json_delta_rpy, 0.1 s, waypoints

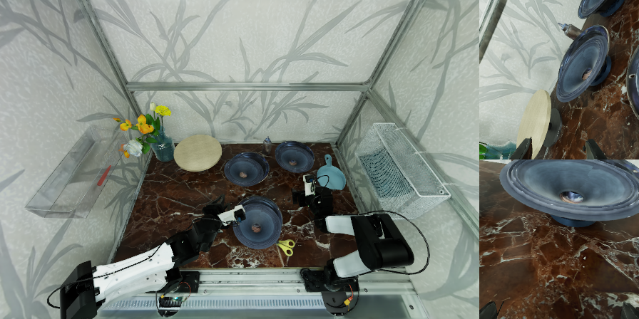R 374 -259 71, 88 12 -46, 17 -98 6, 97. L 238 103 205, 91 -33 -24, -37 -42 -83, 43. Camera -116 47 890, 64 0 -77, 0 -100 0

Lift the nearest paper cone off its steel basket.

{"left": {"position": {"x": -109.6, "y": -53.5, "z": -3.4}, "rotation": {"roll": 14.5, "pitch": -13.0, "yaw": -14.2}, "grip": 0.43}}
